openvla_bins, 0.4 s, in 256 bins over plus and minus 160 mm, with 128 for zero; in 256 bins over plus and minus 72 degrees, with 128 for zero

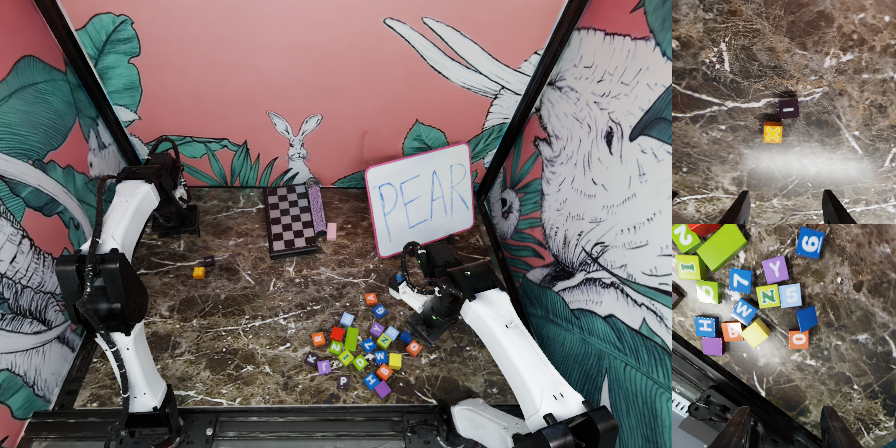R 187 227 776, -12 55 83, 73 -52 45, 45. L -380 28 917, -1 48 88, 99 -11 8, 46. Camera 910, 2 -63 -78

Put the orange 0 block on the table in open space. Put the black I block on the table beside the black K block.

133 157 175 122 132 124 123 131 147 186 120 128 124 123
